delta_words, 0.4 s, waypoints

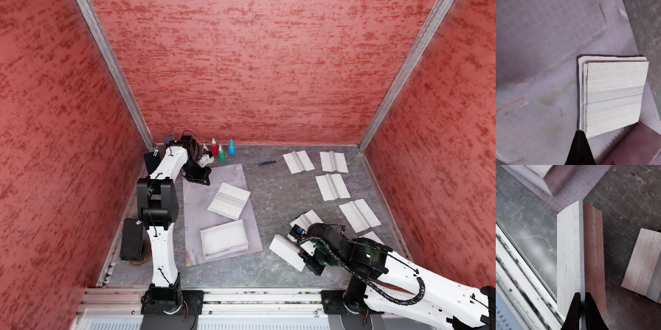R 190 761 240, -40 87 30, 61 1 79, 3. L -166 804 554, 39 92 4, 87 -36 -35, 0. Camera 891, 1 77 63, 100 -1 0

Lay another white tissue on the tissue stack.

R left 20 up 29 away 46 ccw 5 close 3 L right 0
